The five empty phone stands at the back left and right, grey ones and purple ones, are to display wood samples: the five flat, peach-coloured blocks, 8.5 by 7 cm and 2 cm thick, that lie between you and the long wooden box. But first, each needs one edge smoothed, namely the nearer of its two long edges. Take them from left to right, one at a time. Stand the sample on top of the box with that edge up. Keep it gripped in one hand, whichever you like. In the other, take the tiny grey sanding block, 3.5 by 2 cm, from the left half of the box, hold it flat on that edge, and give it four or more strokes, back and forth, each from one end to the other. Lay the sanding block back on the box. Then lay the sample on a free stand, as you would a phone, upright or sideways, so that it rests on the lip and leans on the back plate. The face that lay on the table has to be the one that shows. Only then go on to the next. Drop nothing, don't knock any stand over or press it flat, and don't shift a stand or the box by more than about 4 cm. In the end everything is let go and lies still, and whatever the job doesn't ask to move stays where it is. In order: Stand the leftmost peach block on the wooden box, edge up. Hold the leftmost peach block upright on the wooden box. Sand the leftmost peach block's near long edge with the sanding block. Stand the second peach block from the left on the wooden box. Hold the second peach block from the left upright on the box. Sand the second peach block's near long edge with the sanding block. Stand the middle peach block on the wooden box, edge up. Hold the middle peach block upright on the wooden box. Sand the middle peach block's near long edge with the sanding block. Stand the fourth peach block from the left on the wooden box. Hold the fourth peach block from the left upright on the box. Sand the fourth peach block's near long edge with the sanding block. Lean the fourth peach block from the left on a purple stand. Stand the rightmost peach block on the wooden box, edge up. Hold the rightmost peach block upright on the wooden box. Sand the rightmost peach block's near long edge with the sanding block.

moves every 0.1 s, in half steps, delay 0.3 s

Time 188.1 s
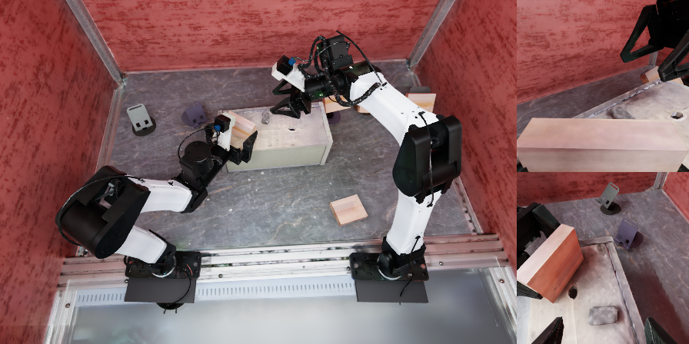C563 R506652388414551509511501599061 L489663373552505586586502448086

R500508502 L498508500
R500508502 L498508500
R500508502 L498508500
R500508502 L500508500
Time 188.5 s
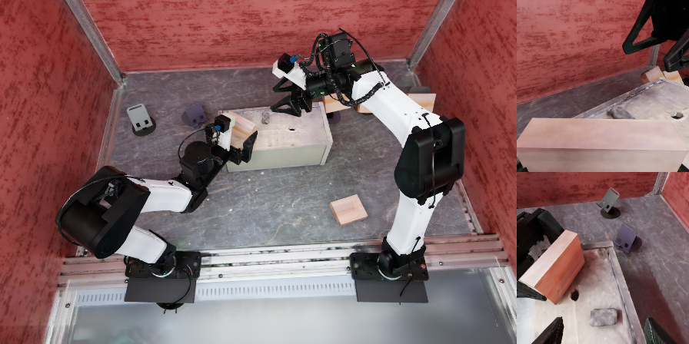C563 R506650387414550510511499599061 L489663373551505586586502449086

R500508502 L500508500
R500508502 L500508498
R500508502 L500508498
R500508502 L500508498
R511512487500500496534 L500504498
R522514472502498494534 L502502498
R540518447505494490518 L502502498498502502514
R552508430509492491500 L502502500498502500510
R540492445511494493500 L502500500498502500510
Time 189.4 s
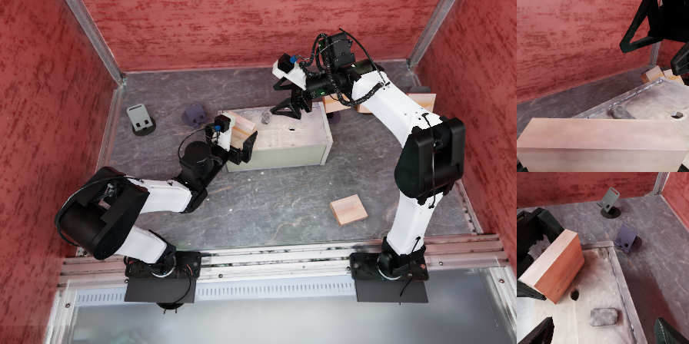C563 R506651387414551509510500599085 L489663373551506586586502449086

R541496443511492491500 L506478504506502494500
R543508437511492489500 L508462507513502491500
R543520437505494488500 L508462507511502491500
R549522434505494486500 L508472505502502496500
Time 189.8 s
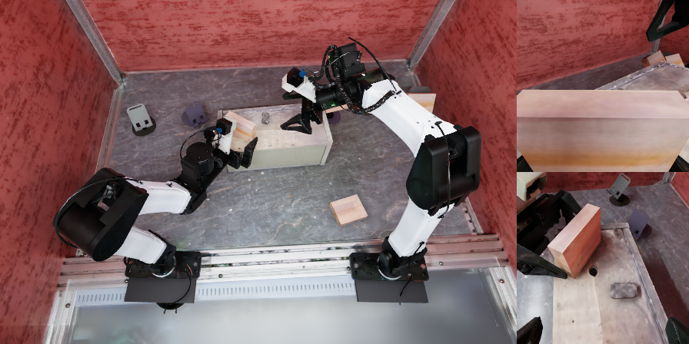C563 R513653379416554508507497600094 L488668372551513585586502448095

R551522434507494485500 L506482504494502502500
R549526440505496484500 L504486504492500505500
R553532436503496482500 L500484502487500507500
R555534436504494480500 L498486502483498509500
